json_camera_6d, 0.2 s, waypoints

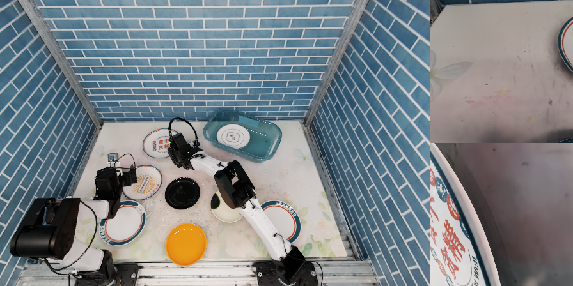R -205 55 1083, -49 0 87, 44 86 25, 23. L -402 108 937, -22 -45 86, 97 -6 22, 93. Camera 893, 0 -63 -77
{"right": {"position": [-0.205, 0.055, 1.083], "rotation": [0.753, -0.507, 0.419, 0.443, 0.862, 0.246], "gripper": 0.023}, "left": {"position": [-0.402, 0.108, 0.937], "rotation": [0.044, -0.890, -0.454, 0.974, -0.063, 0.217], "gripper": 0.093}}

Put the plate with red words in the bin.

{"right": {"position": [-0.172, 0.031, 1.013], "rotation": [0.752, -0.510, 0.418, 0.449, 0.860, 0.241], "gripper": 0.000}, "left": {"position": [-0.402, 0.107, 0.937], "rotation": [0.044, -0.889, -0.455, 0.974, -0.063, 0.217], "gripper": 0.093}}
